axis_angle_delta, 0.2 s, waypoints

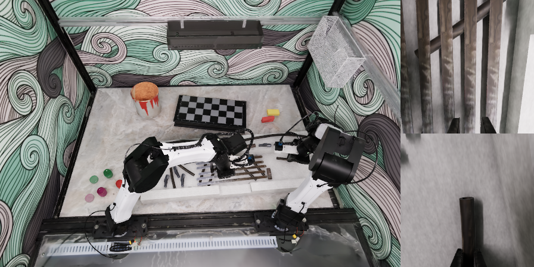R 258 -403 30, 7 22 -97, 98 -20 2, 9. L 192 -117 56, 3 -29 -96, -100 -8 0, 18. Camera -180 21 918, 55 -3 -83, -4 -100 1

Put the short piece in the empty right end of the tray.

right position: -0.7 0.3 -0.3; rotation: 0.67 0.66 -0.34 1.4; gripper: 0.0
left position: 0.0 -0.1 -1.1; rotation: 0.97 -0.24 0.00 1.0; gripper: 1.7
